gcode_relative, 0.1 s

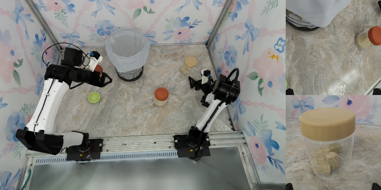R 411 -401 54, 93 32 -16, 32 -95 -3, 92. L 269 163 275, 35 -56 -75, -51 -79 34, 93. Camera -181 -6 938, 47 -3 -88, -5 -100 1

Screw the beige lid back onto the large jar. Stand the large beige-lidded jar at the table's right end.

T1 G91 G1 X0.0 Y0.0 Z0.0 A0.0 B0.0 C0.0 S93.6
T2 G91 G1 X0.0 Y0.0 Z0.0 A0.0 B0.0 C0.0 S93.6
